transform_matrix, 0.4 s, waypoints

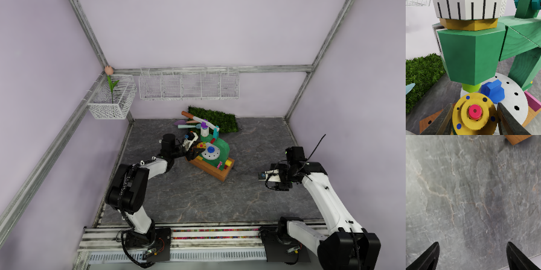R 221 -283 131, 30 18 -94, 95 -2 30, 76. L 391 64 171, 41 -88 -23, -90 -43 1, 49. Camera -113 59 888, 63 -1 -78, -2 -100 0
right matrix: -0.029 0.955 0.296 0.221 0.984 -0.024 0.175 -0.283 0.175 0.296 -0.939 0.131; gripper: 0.076
left matrix: 0.109 -0.904 0.413 0.391 -0.208 -0.427 -0.880 0.064 0.972 0.010 -0.234 0.171; gripper: 0.049

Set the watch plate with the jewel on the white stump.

right matrix: -0.029 0.955 0.295 0.221 0.984 -0.024 0.175 -0.283 0.174 0.296 -0.939 0.131
left matrix: 0.108 -0.895 0.432 0.400 -0.193 -0.445 -0.874 0.052 0.975 0.012 -0.221 0.172; gripper: 0.044
